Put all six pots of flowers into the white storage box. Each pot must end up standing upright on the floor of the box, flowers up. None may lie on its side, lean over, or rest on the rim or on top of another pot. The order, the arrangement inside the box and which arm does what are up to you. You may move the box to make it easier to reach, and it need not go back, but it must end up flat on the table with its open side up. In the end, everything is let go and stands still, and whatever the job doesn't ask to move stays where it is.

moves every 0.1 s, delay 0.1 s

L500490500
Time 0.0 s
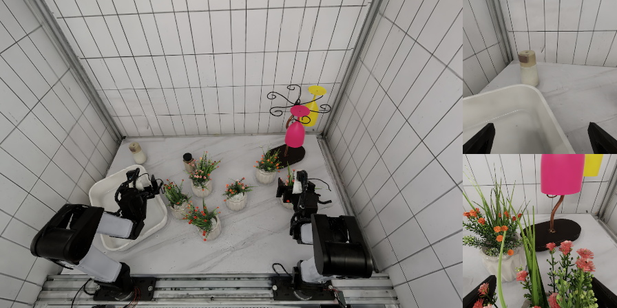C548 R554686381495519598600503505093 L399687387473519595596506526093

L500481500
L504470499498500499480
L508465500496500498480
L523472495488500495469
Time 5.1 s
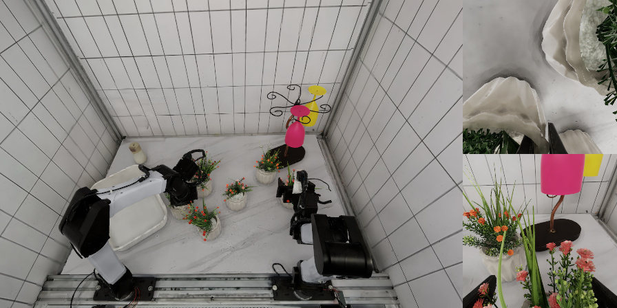C548 R554686381495519598600503505093 L452701364507598517598490517011

L499472501
L499467502
L501464504
L501471503
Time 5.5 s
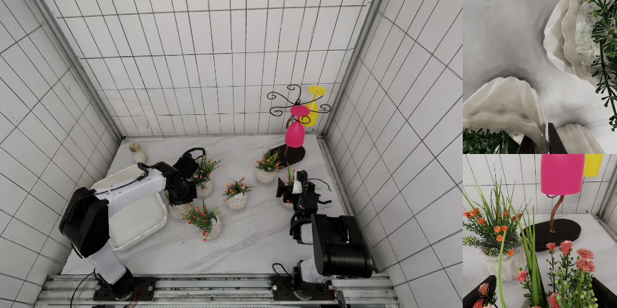C548 R554686381495519598600503505093 L452697364506599515598492517011

L500477502
L500480502503500498490
L501481503503500498490
L502481504504500498490
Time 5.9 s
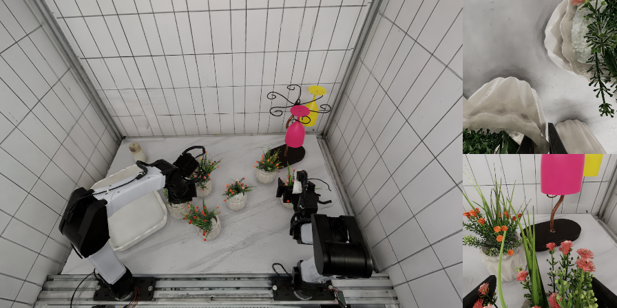C548 R554686381495519598600503505093 L451696363504599513598493517011

L503480505504500497490
L503482505504500497490
L502488503503500498490
L500496501
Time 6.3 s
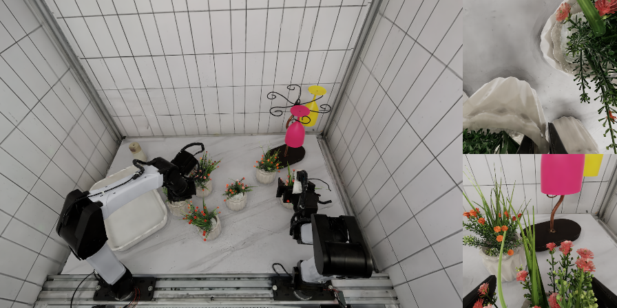C548 R554686381495519598600503505093 L452691364507598517598490517011

hold
L500503500
L500502500
L500502501
L500502500
L500502501
L500502501
L500502500
L500502500
L500502500
L500493500
L500484500
L496470501
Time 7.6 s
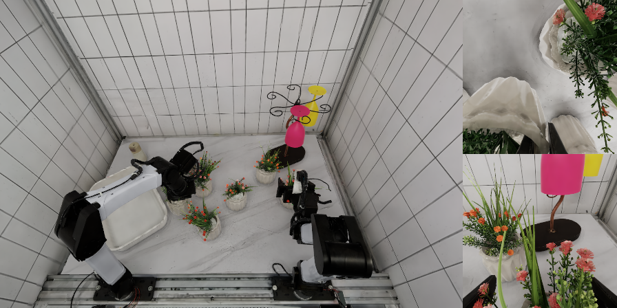C548 R554686381495519598600503505093 L452689364507598517598490517011

L492461502
L478461501
L464464501
L444472502497501502490
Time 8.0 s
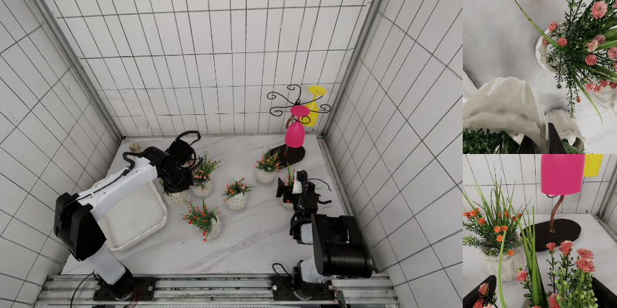C548 R554686381495519598600503505093 L448678368507598519598489518011

L433474502497503501490
L426479504499504500490
L425484506499506499490
L428489507500508499490
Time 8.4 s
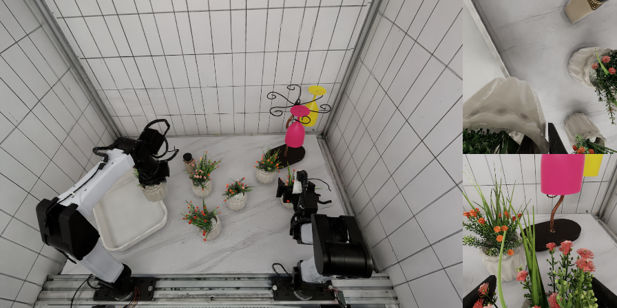C548 R554686381495519598600503505093 L423672372504598517597492524011

L430492509500509498490
L432494511501510498490
L432497513501510498490
L433503514500510498490
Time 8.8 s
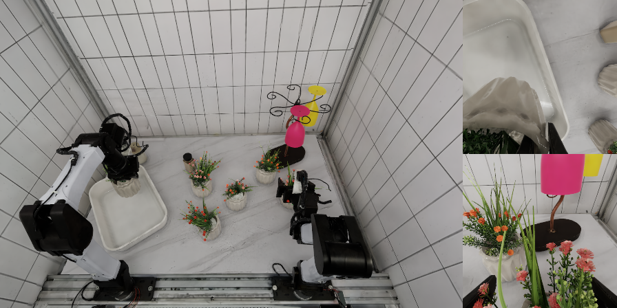C548 R554686381495519598600503505093 L396670376504598518597492524011

L434506515499510497490
L445511513500510497490
L455516512500509497490
L474525507501508497490
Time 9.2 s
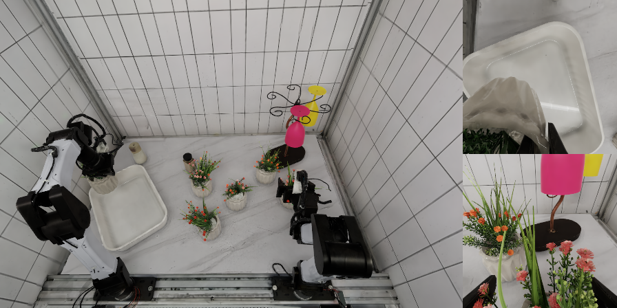C548 R554686381495519598600503505093 L373673380504599515597493523011

L486530508502507497490
L497543507503506497490
L502556506502505497490
L503556507503504497490
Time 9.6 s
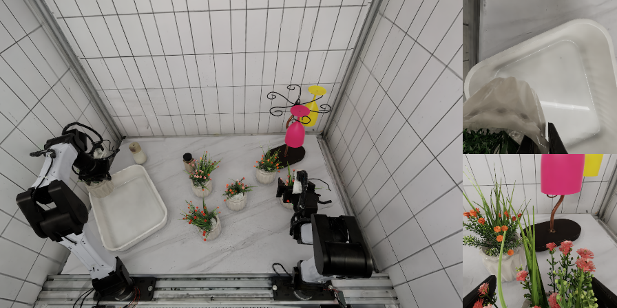C548 R554686381495519598600503505093 L370686380506599513598492519011

L501548510505503498490
L499534513506502499490
L499526512506501499490
L500517509504501498490
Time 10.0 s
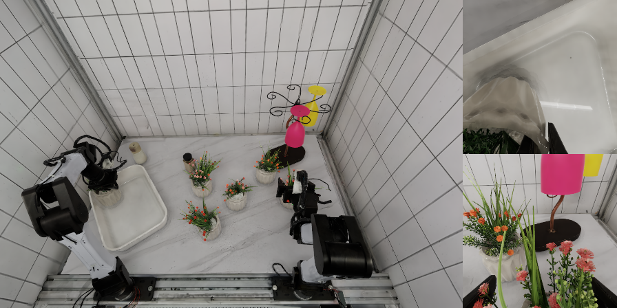C548 R554686381495519598600503505093 L370698381506599514598492517011

L501511506503501498490
L502508503502501497490
L503507501501501497490
L504507500501501497490
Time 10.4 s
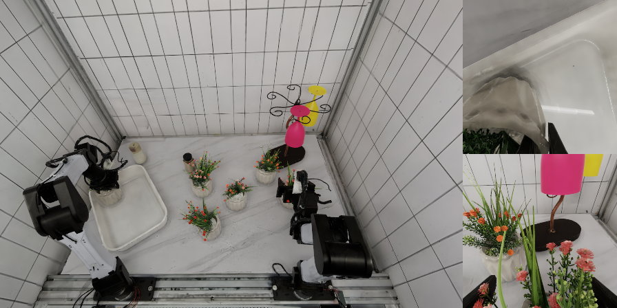C548 R554686381495519598600503505093 L369698382505599516598492517011

L504507499500501497490
L504506499500501497490
L502504500
L501502500
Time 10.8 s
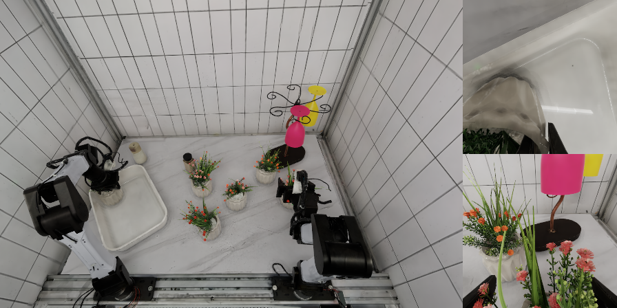C548 R554686381495519598600503505093 L370700382507598516598490517011

hold
hold
hold
L500500500500500500515
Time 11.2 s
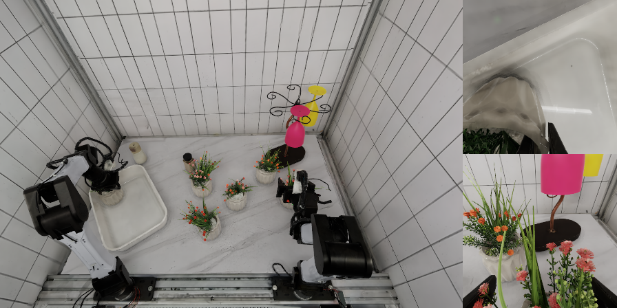C548 R554686381495519598600503505093 L370700382508598517598489516011

L501500500500500500515
L500489500500500500513
L501478498
L504461497
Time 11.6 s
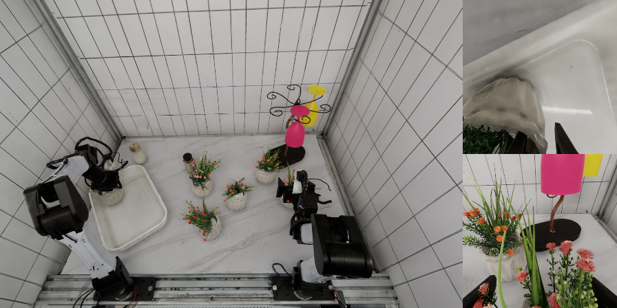C548 R554686381495519598600503505093 L370699382508598516598489516025

L507445497
L525443489500502500508
L542445479499503500508
L566455469498504499505
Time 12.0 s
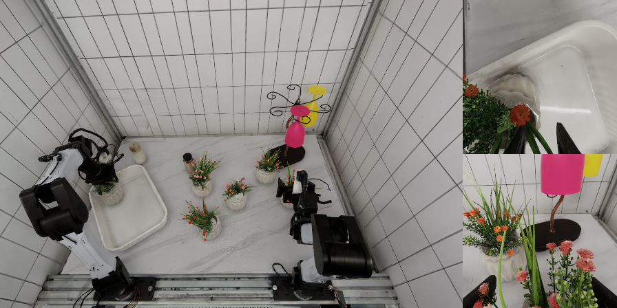C548 R554686381495519598600503505093 L374685382507598518599490514032

L576464466498504499500
L580478461497503499500
L577487460496502500500
L575493462496501501500
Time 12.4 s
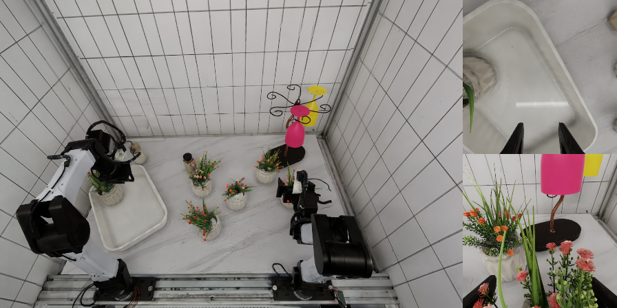C548 R554686381495519598600503505093 L401676373511598518599488502033

L573495464497500501500
L572496465498500502500
L571497466499499502500
L569498467499499502500
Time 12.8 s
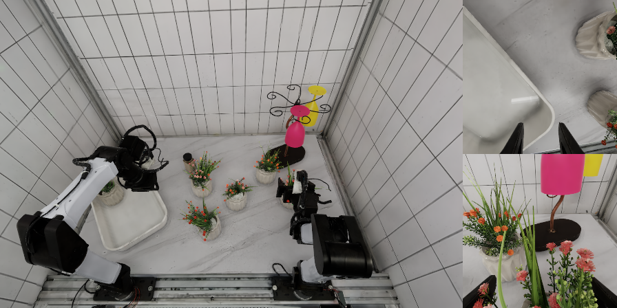C548 R554686381495519598600503505093 L428675362513598515599488491033

L568499468500498502500
L568501470501497502500
L569503473501497502500
L570507477501497502500
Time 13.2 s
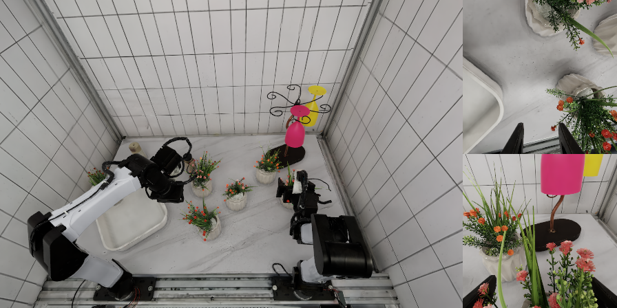C548 R554686381495519598600503505093 L453676348513598511598489483033

L572508481503496501500
L566512484504495500500
L560516486504495500500
L541519494504494500500
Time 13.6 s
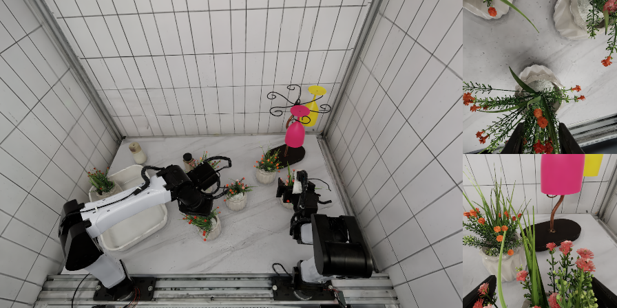C548 R554686381495519598600503505093 L476682339512599510597490478033

L527520499504494500500
L512511504504494499500
L504505505504495500500
L499503503503496501500
